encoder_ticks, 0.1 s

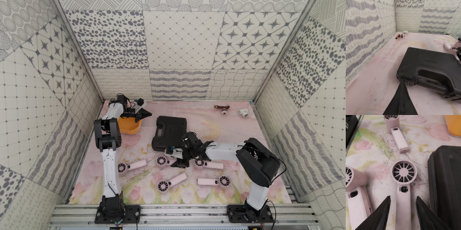R joints 45 107 57 -5 -29 -36, 245 50 45, 1 70 -72, 100 -2 -1, 49. L joints 5 145 124 -58 71 79, 523 197 110, 15 -94 -30, -99 -16 2, 0. Camera -120 62 886, 64 -1 -77, -1 -100 1
2559,3263,2693,1988,1716,1642,49,2108,3699,3454,1388,2858,2943,0

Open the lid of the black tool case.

2559,3206,2782,1842,1730,1648,54,2108,3699,3454,1388,2858,2943,0
